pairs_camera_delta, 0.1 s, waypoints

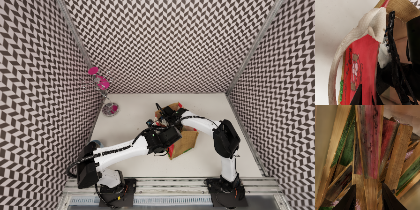R 98 189 882, -7 55 83, 63 -62 47, 38. L 34 162 746, 11 -9 99, 74 -66 -14, 12. Camera 872, -1 -64 -77

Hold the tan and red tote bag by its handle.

R: position x=-1 y=-2 z=+0 rotation rx=+0.5 ry=+0.1 rz=+0.0 grip=-1 | L: position x=+0 y=+0 z=+0 rotation rx=-0.7 ry=-0.2 rz=-0.6 grip=-12
